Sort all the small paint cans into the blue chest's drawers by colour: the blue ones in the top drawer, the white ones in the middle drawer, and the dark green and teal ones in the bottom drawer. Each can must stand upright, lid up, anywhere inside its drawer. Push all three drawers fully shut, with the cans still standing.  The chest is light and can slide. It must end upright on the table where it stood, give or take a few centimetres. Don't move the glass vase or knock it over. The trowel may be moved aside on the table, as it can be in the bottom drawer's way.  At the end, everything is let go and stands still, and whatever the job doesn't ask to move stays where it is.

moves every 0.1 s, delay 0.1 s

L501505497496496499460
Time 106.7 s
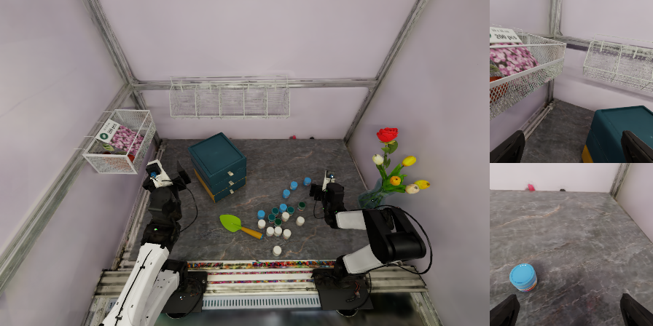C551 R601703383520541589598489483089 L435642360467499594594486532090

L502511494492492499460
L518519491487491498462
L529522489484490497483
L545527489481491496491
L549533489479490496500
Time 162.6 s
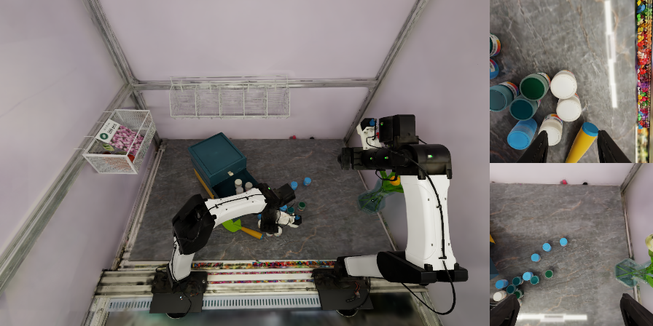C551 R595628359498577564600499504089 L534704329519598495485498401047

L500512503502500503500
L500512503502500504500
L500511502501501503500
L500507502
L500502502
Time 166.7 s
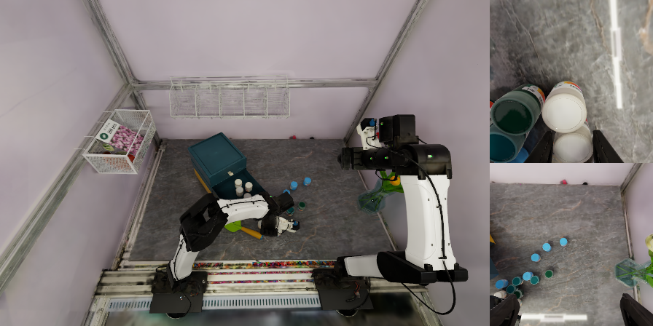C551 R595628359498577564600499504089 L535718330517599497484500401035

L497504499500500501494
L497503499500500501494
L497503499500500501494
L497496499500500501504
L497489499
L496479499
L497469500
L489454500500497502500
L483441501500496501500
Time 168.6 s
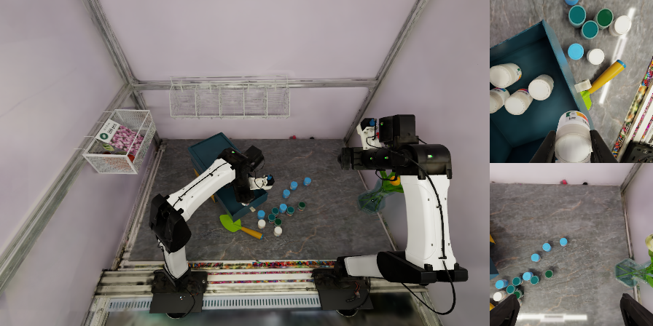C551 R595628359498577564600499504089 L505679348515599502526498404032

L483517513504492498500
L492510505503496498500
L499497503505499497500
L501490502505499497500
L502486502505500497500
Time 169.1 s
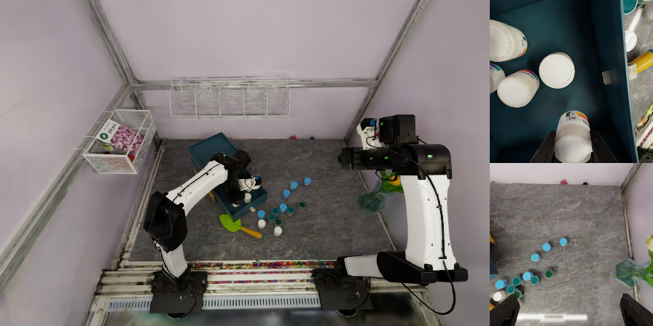C551 R595628359498577564600499504089 L497689351513599500535496407032

L501485502505500497500
L501485501505500497500
L501485501505500497500
L500487501504500498500
L500491500503500499500
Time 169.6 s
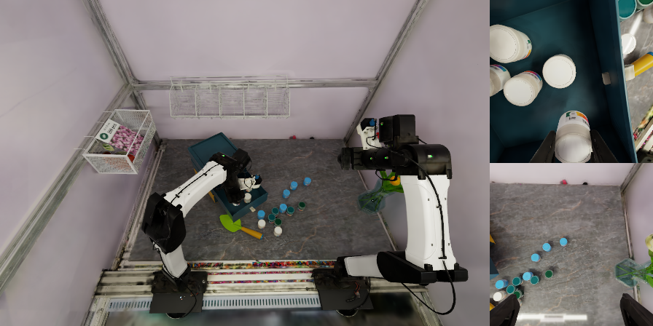C551 R595628359498577564600499504089 L497687352515599504535498406032

L501497500
L500499501
hold
hold
hold
L504505505501499499500
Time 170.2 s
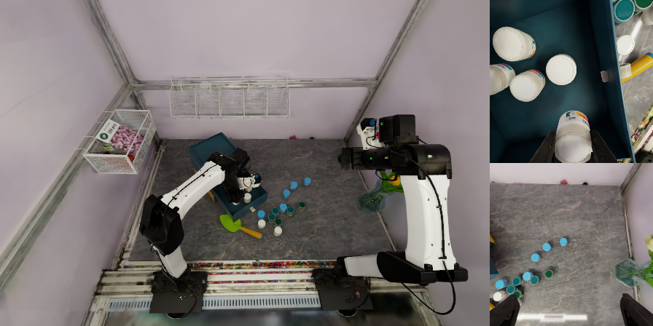C551 R595628359498577564600499504089 L497686352515599505535499406032

L508511509503499498500
L507521509502499498500
L504532505
L500535500
L500531498498500501500
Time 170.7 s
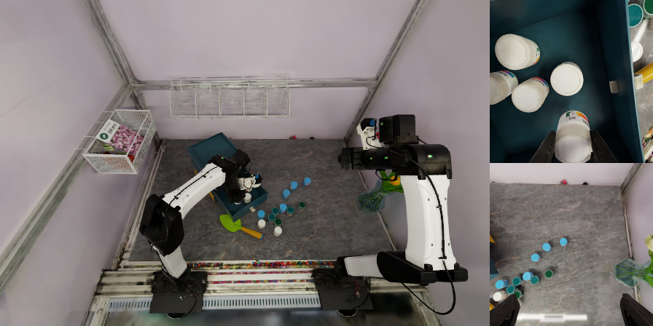C551 R595628359498577564600499504089 L498690353517598507536501407032

L500520499
L500513499498500501500
L499510499
L499509498
L499510498
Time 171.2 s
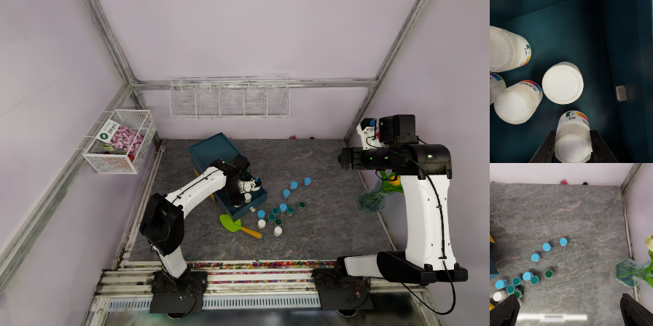C551 R595628359498577564600499504089 L498694353516598507536501407032

L500509497
L499509498
L499509498
L499508498498500501516
L500506498499501501516
L500503498499501500511
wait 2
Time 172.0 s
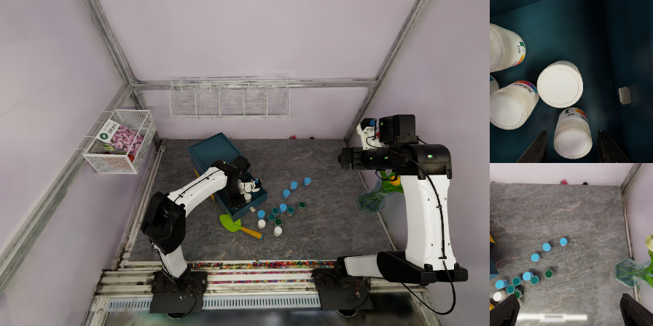C551 R595628359498577564600499504089 L498696353515599505536500407047

hold
L501493500
L502485501501500499500
L502463502501499499500
L503443502501498499500
L505432497501493498507
L505435486498489499507
L516460479499481496500
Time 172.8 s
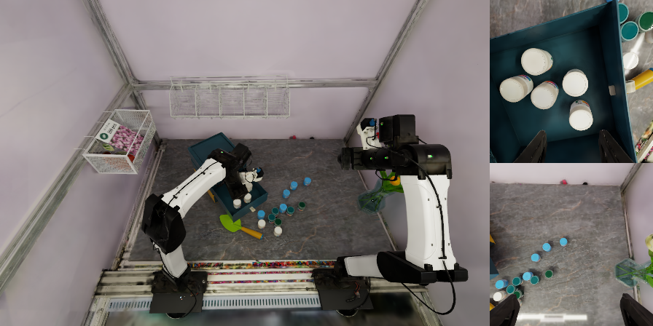C551 R595628359498577564600499504089 L501680356519598511539503408051

L528478480502475492500
L543501475505469488500
L554509474509464485500
L563517475511463484500
L568521481512463483500
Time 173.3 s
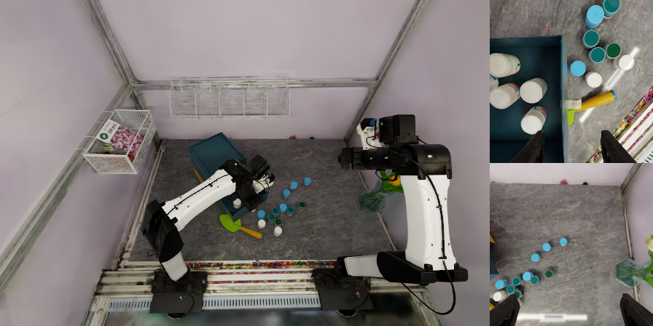C551 R595628359498577564600499504089 L515681342521597515560499420053

L564531489513464484500
L559542493512465486500
L548547496510471490500
L539543498509476493500
L526528502507484495500
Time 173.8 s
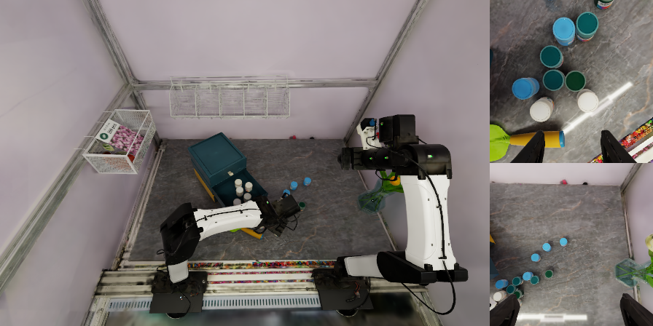C551 R595628359498577564600499504089 L537700330521593530582500442053

L516517503506489497500
L508505505505493497500
L504499506505495498500
L502497506505497498500
L501496505504498499500
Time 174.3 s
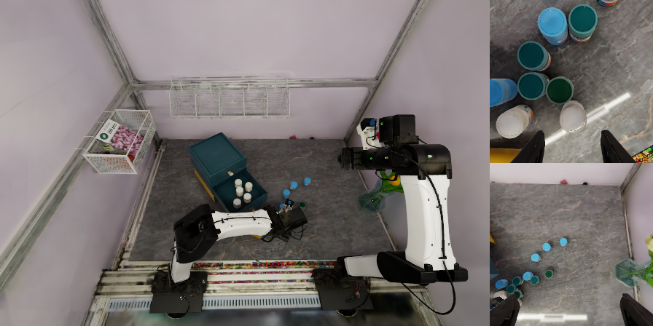C551 R595628359498577564600499504089 L542708329520592534587500450053

L500497504504498500500
L501496504504498500500
L501496504503499500500
L501496503
L501497502
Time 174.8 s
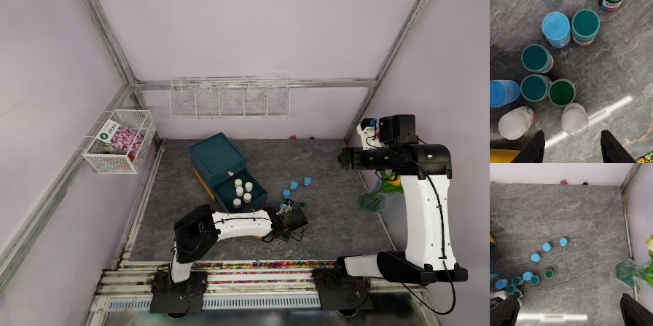C551 R595628359498577564600499504089 L541708330519591537587501452053

L502497502
L502497501
L502498501
L502498501
L502498501
L502498500
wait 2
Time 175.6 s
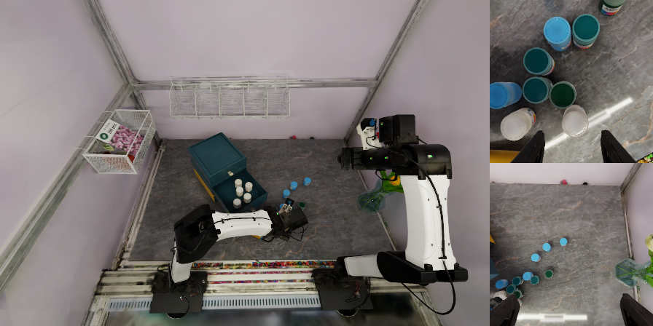C551 R595628359498577564600499504089 L542707330519591538588501452053

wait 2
L504506501500500498500
L508512501501500497500
L507524501
L503535499
L496537497
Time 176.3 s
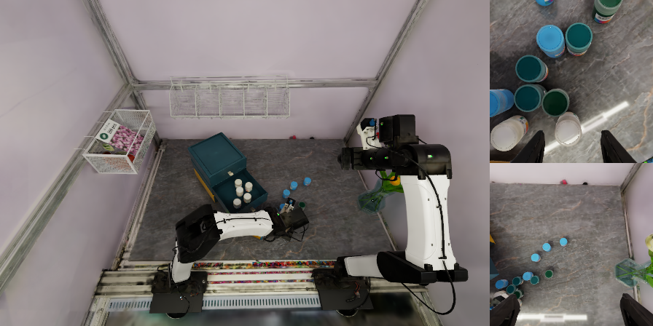C551 R595628359498577564600499504089 L545709331523589539588499452053

L494533497499500503500
L495520498
L496512498
L495508498
L493508497
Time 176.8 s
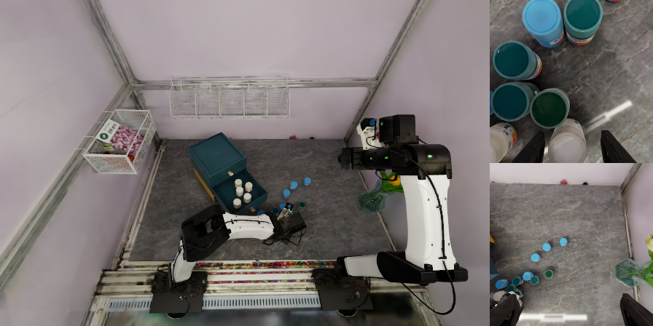C551 R595628359498577564600499504089 L544717331521590538588500452053

L493507497
L493507497
L494507497
L494506498
L495505498499500502473
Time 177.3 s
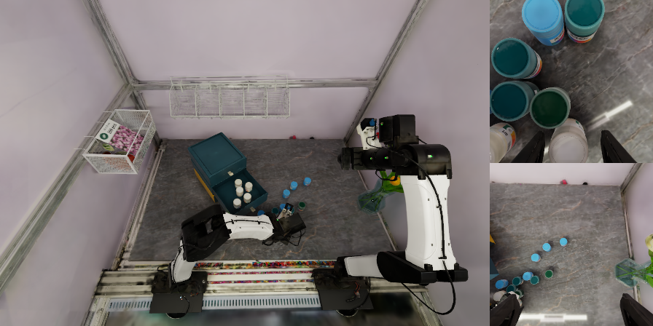C551 R595628359498577564600499504089 L544718331521590538588500452053

L497503499499500501473
L498501499500500501484
L498502499500500501494
L498502499500500501494
L498501499499500501494
L498495499499500501504
L497488499
L498478498499501501500
L499468498500502501500
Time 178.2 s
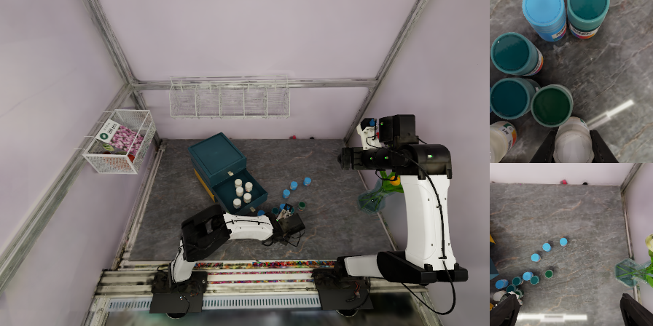C551 R595628359498577564600499504089 L543718330520590538588501452032

L495455494500506501500
L494444490501511499500
L490428486501518497500
L488420482500524497500
L484420495498530498500
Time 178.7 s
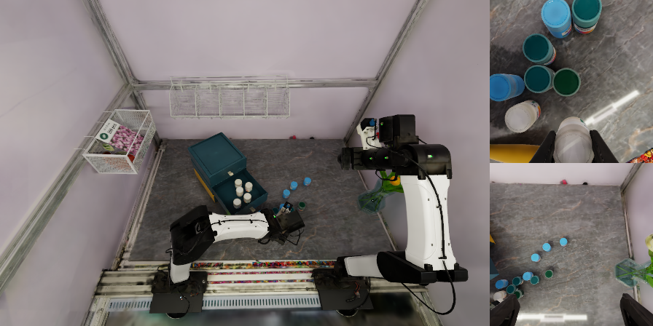C551 R595628359498577564600499504089 L537703327520591535581504442032

L482423509496535499500
L480434532495536500500
L476444548495536502500
L476456555496535501500
L478468556497535500500
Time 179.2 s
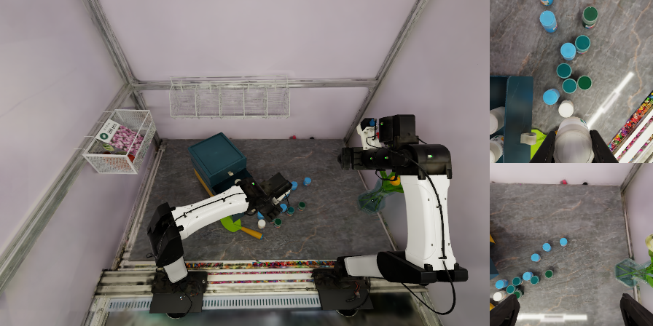C551 R595628359498577564600499504089 L530679341531592526560502420032

L481490552500530498500
L484502548503525494500
L490517532503518493500
L497525523503513492500
L502527510500508494500
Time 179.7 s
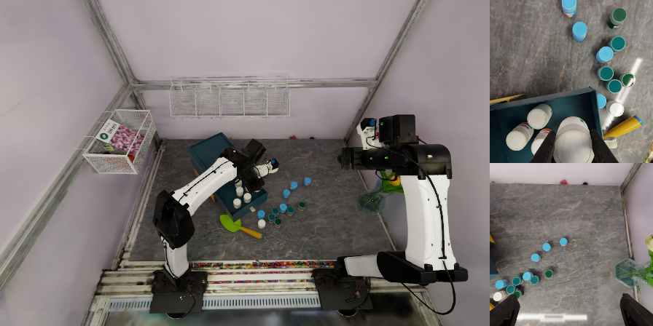C551 R595628359498577564600499504089 L519679363535592518542502409032

L505520503499505495500
L509505503500504494500
L510497503501503494500
L510493503501503494500
L509493503501502494500
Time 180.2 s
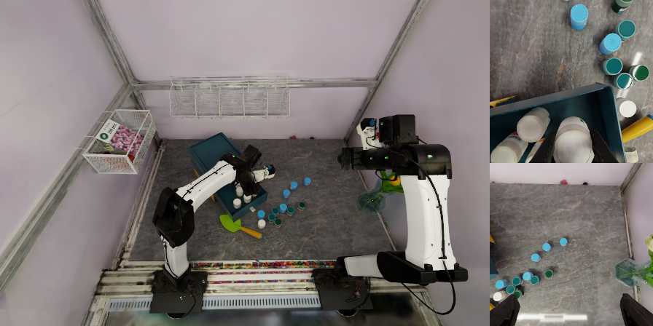C551 R595628359498577564600499504089 L517688363535592515538501408032

L508494502501502494500
L508494502500502495500
L507495501500502496500
L504495501500502497500
L503496502
